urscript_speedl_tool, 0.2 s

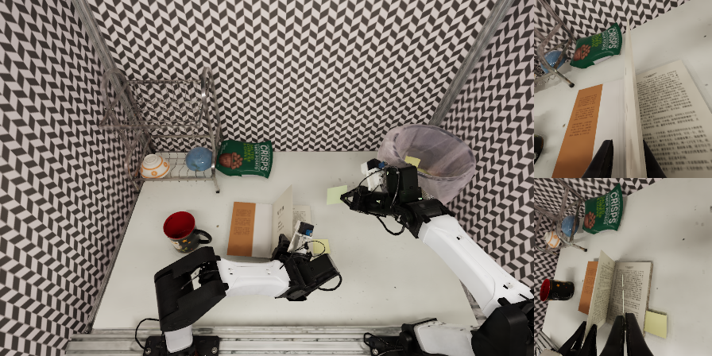R 222 658 464, -56 61 57, 79 59 15, 0. L 52 762 388, -14 40 91, 91 41 -4, 20. Camera 877, 0 77 63, 100 1 0

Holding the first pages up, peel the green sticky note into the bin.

speedl(in_tool([0.219, -0.007, -0.138, -0.33, 0.71, -0.12]), a=5) # right
rq_move(255) # right
speedl(in_tool([0.000, 0.000, 0.000, 0.00, 0.00, 0.00]), a=5) # left
rq_move(198) # left
